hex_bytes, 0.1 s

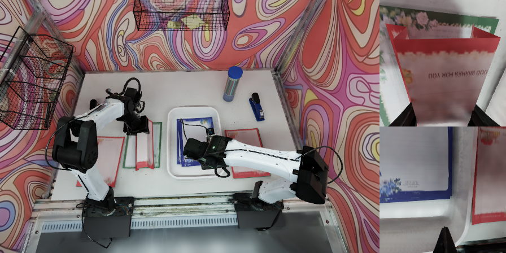R 107 781 282, 14 94 32, 98 -17 8, 0. L -210 842 434, 19 98 1, 98 -19 9, 50. Camera 900, 1 87 49, 100 -1 0

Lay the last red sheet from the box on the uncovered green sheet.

800800800800800800FFF80080080080080080082F
